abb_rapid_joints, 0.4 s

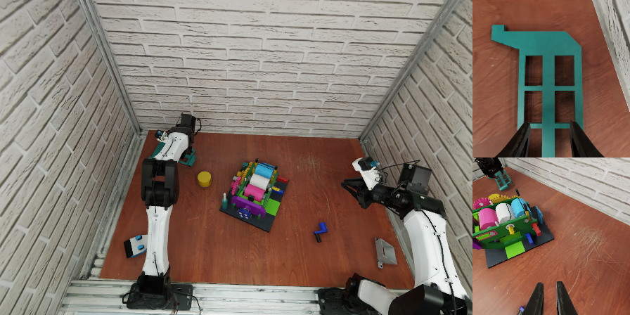R joints -20 65 59 -45 -47 -43, 305 -284 251, 64 54 -54, 64 -76 0, 15. L joints -3 140 120 -44 -24 -71, 574 342 64, 41 38 -83, 90 -34 28, 41. Camera -111 93 905, 61 -2 -79, 2 -100 4
T_ROB_R: MoveAbsJ [-19.8,65.0,58.6,-44.9,-46.9,-43.4], vmax, fine, tool0;
T_ROB_R: g_MoveTo 15.2;
T_ROB_L: MoveAbsJ [-2.9,140.3,120.2,-44.4,-23.8,-71.1], vmax, fine, tool0;
T_ROB_L: g_MoveTo 40.7;

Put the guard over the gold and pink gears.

T_ROB_R: g_MoveTo 14.8;
T_ROB_L: MoveAbsJ [-2.9,139.9,119.6,-44.5,-23.5,-71.2], vmax, fine, tool0;
T_ROB_L: g_MoveTo 41.1;
